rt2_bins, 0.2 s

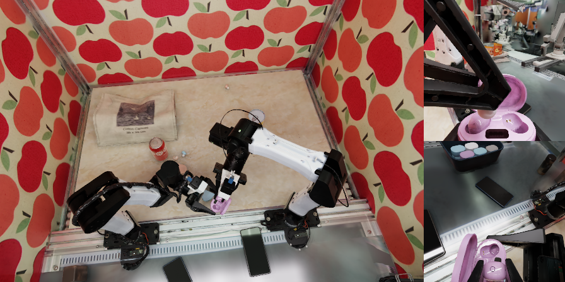R 45 -30 229, -66 45 -60, 44 88 18, 20. L 38 -19 171, -58 -82 -1, -82 58 3, 59. Camera -164 3 977, 48 -3 -88, -10 -99 -2

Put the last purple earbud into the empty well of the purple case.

0 128 128 128 128 128 127 213 128 128 128 127 128 128 130
